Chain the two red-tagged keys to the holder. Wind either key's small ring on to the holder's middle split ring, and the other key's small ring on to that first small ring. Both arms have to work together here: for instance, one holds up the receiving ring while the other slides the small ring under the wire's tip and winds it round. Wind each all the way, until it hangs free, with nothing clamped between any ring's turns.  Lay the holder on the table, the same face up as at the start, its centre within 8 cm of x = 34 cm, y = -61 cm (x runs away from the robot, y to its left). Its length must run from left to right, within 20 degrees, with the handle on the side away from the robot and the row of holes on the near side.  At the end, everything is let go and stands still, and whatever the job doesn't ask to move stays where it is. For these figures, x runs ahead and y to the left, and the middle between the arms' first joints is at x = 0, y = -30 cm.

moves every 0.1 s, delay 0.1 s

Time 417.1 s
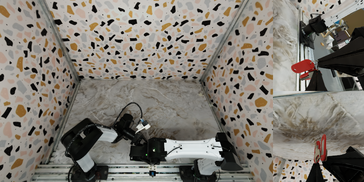C550 R524687307510587548401505511002 L521689307585512449481416449002

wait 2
L501500501
hold
L501501502
L501501502
L501501502
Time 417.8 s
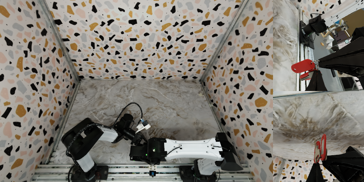C550 R524687307510587547401505511002 L521690307585511449481416450002

hold
hold
hold
L500501501
L500501502
L500502501
L500502501
hold
L500502501
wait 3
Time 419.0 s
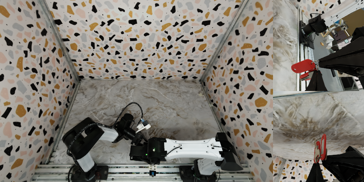C550 R524687307510587547401505511002 L521690307585511448480416450002

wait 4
L500501501
hold
L500501502
L500501502
L500502503
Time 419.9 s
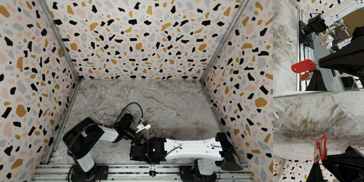C550 R524688307510588547401505511002 L521690307584511448480416450002

L500502503
L500502504
L500502504
L500502505
L500502505
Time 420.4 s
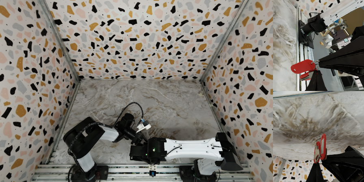C550 R524688307510588547401505511002 L522690307584511447479416450002

L500502505
L500502506
L500502506500497501499
L500502506500497501499
L500502506500497501499
